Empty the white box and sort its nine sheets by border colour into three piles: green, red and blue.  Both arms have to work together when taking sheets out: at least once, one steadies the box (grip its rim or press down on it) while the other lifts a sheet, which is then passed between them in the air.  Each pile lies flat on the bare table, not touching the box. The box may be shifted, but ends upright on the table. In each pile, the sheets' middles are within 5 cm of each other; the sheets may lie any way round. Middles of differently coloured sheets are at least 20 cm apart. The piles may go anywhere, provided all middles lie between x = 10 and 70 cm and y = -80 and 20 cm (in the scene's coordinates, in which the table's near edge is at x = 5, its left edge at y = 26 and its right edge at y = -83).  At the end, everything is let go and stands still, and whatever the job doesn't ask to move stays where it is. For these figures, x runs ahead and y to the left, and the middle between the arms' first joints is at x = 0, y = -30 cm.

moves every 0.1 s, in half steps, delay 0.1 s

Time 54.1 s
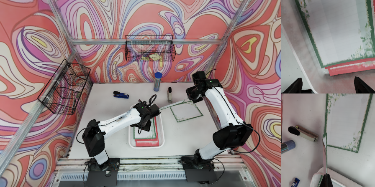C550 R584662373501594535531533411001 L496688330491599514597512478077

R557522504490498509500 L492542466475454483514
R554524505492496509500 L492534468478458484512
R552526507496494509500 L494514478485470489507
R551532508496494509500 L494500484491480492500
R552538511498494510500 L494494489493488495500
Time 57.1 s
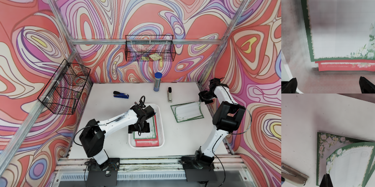C550 R619694389493596527526528408001 L495696325499600498600501504091

R490500513
R490500509
R492500508
R495498502
R497498501
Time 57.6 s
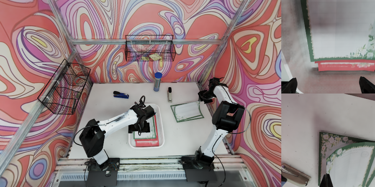C550 R618694391492596528525529408001 L495695325499600499600501504091

hold
hold
hold
hold
R497518512 L490520524501498509500
R494534524 L482538547499498517500
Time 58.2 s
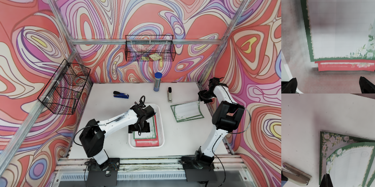C550 R618694391492596528525529408001 L495695325499600499600501504091

R493538527 L481544551499498519500
R492550534 L483560536500500515500
R493550536 L487566514501502509500
R498536530 L491554505
R498536530 L489556500
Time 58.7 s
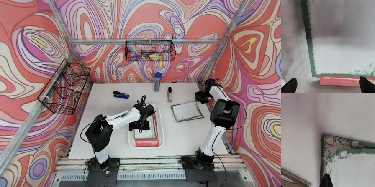C550 R616703395490596526525528407001 L493703332493600499600507505091

R499532528 L491550501
R499536528 L490548498
R500530522 L488542497
R501524518 L490538498
R502518516 L488534497
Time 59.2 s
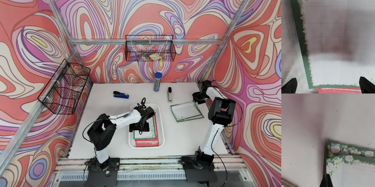C550 R615710399490596527525528407001 L494709332493600500600507505091

R503518514 L486534496496500505500
R503520514 L485534494495500507500
R502518512 L485530494495500507500
R503512508 L485532494495500507500
R503510503 L483534493495500507500
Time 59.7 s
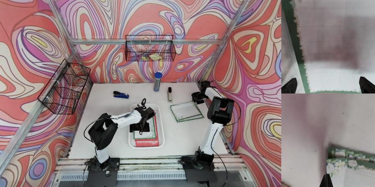C550 R615712402490595528525530408001 L494711333494600500600506504091

R502510501 L482534490495500507500
R503510499 L482530492495500507500
R503510499 L483524493495500507500
R503510499 L485522494495500507500
R503510497 L483520493495500507500
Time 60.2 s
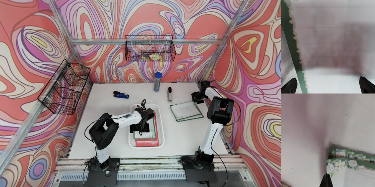C550 R615712402491595529525530408001 L494713332494600500600506504091

R502510494 L483520493495498507500
R500510494 L483516493496498505500
R500510494 L485514494496498505500
R501508492 L488512493496500505500
R500508494 L488512493498500506500
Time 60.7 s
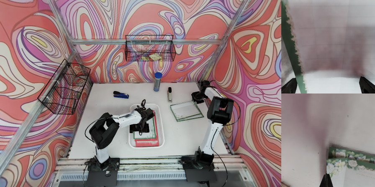C550 R615712403491595529525531408001 L494714332494600500600506504091

R500508494 L488512493498500506500
R500508494 L488512493498500506500
R500508494 L488510493498500506500
R500508494 L488510493498500506500
R500508494 L488510493498500506500
R500506494 L488510493498500506500
R500506496 L488510493498500506500
R500506496 L488510493498500506500
R500506496 L488510493498500506500
R500506496 L488510493498500506500
R500506496 L488510493497500507500
R500506496 L488510493497500507500
R500506496 L488510493498500506500
R500506496 L488510493498500506500
R500506496 L488510493497500507500
R499508497497500501514 L491510492497500507496
R499512497497500501507 L494510493497500507500
R496510505497498501509 L496510494497500512494
R497482523507498499500 L497508492497500516500
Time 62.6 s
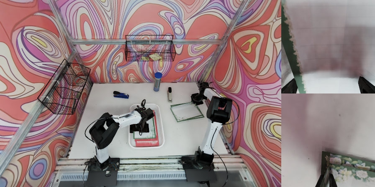C550 R615717401491596525525527407010 L494714333494600500600506504087

R498476532509500499512 L499508493495500522493
R495476533507500499509 L499508493497498523495
R492478534507498499514 L499508493498498525493
R492478529504498500510 L499508491497498527495
R490476528504498500515 L499510491497498527493
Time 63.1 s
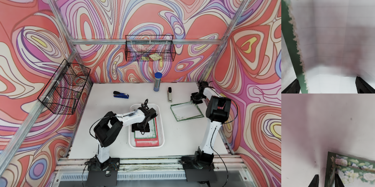C550 R615717405491596526525528407027 L495713333485599499599515504079

R491474527504500500510 L502510490497498527495
R493464523504500500510 L502512490497498527494
R492452518504500500505 L502510490497496527500
R491438516 L500512489496496524495
R490426513505498498500 L500514489498496521500
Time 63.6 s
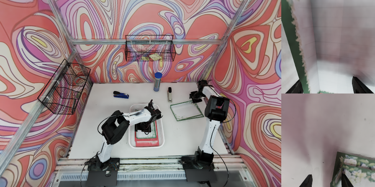C550 R614717407491596525525527407044 L496712333471596499596529503069

R481410509512498498500 L500516489497496516495
R471396507517496496500 L500516489497498516500
R459386500521496496500 L491516490496498514491
R450372494526494496500 L481516490497498512491
R448358495531496494500 L477518488497498507491
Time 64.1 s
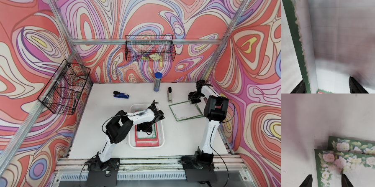C550 R609715402490598519526521406044 L497712333465594499594535503058

R449358498533496494500 L479518487497498503491
R449366498533496494500 L483518489496496498491
R450374496533496494500 L491518492497496492491
R450376494533496494500 L495518496497498486491
R450374496535496495500 L500516496499498482491
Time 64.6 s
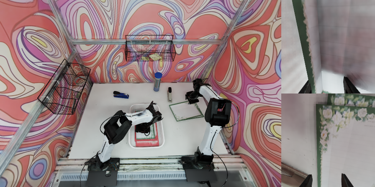C550 R598704395491597522531523408044 L492713332462593499592538504042

R450372496536498496500 L503516497499498476491
R448374495536498498500 L510512498498498473491
R448376493534498497500 L512512498498498469491
R449378492533498499500 L513510499498500469491
R449380487531498498500 L513508499500500465491
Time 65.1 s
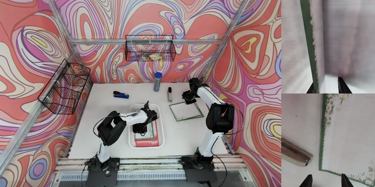C550 R587694390492596528534529411044 L488714332471596498596529504027

R448382480531498498500 L515506500500500465491
R448382478531498498500 L517504501500500463491
R447384476530498500500 L518500499500502463491
R449384476529498499500 L520498500501502466493
R450386475528498501500 L522496500501502468495
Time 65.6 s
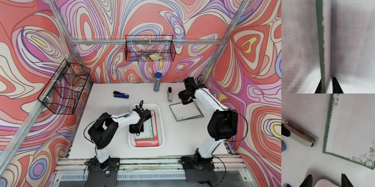C550 R576685384494594533539533414044 L486715331486599498599514506010

R451388473528498501500 L525468502500504474495
R451384473530498502500 L525440502501504481495
R453382473530498502500 L520416500505510489500
R454382474529500504500 L516394503507514494500
R468390484529502504500 L514400502509514495500
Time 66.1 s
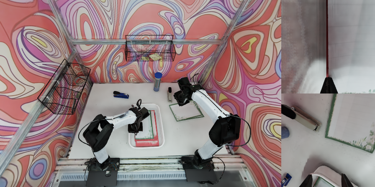C550 R565677377495593536543534417044 L487711331494600498600506504001

R468386484533502505500 L509398499513524501500
R463382480533500505500 L499400493516532509500
R453374473534498508500 L498392495519542512500
R449368472534498508500 L497386501523544512500
R452370471534500508500 L501394509525546513500
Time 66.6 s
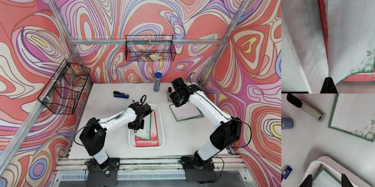C550 R556671372496592540547537420044 L488696332491599506599510488001

R455372468532500507500 L503406514526548515500
R458376467531500509500 L511418524526548515500
R460376466531502509500 L518424529526548515500
R461378464528502510500 L522430535526548515500
R462380462528502510500 L526436537526548515500
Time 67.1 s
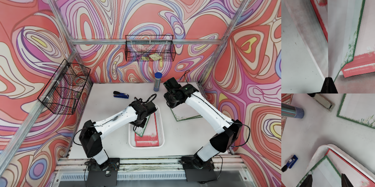C550 R545660366496589546551541425044 L490682336485596523590522463001

R468392467525502508500 L528440538525548517500
R475408472521502507500 L529438538526550515500
R492428483518504508500 L533436540526550515500
R502440490516504509500 L531438539527548514500
R510444496515504511500 L528446531523536507500
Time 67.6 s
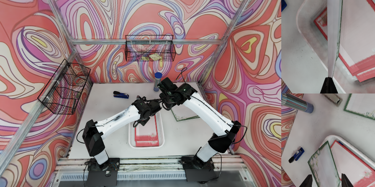C550 R537651361496586551553545428044 L494675342483591539573538443001

R508442497515502511500 L530450528522532505500
R505442498517502511500 L530450526521528502500
R504442500516502513500 L532450527520528500500
R503446499516502513500 L531452524518524499500
R503452497512500512500 L527458518515518495500
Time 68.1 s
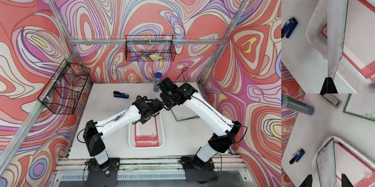C550 R538650361497585552551546428044 L496671346483586548557548434001

R503464497509500508500 L528458516515516495500
R500480500507500505500 L528458516515516495500
L530456517515518495500
R496508500 L532456518516518494500
R496508500 L529460514514514493500
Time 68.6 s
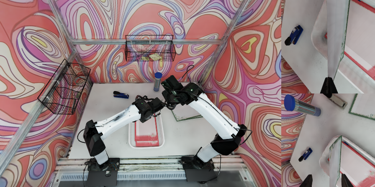C550 R538643360493582557549553431044 L497669348484584552549553430001

R497508501 L526464511513508490500
R500510500 L523466507511506489500
R500510500 L524466506509504489500
R500508500 L522466505509504489500
R500504500 L522466505510502487500
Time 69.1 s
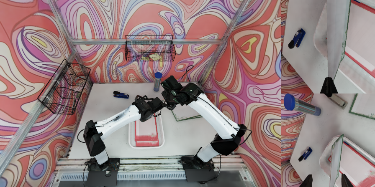C550 R538644360493582557549553431044 L498668349485583554545554429001

L518472503507502490500
L510482502506500492500
L504486502504500495500
L500494500
L498494499
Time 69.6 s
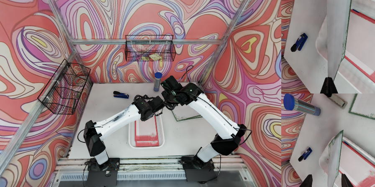C550 R538644360493582557549553431044 L501665350489581557547555431001

L496494498
L496496498
L497496497
hold
hold
hold
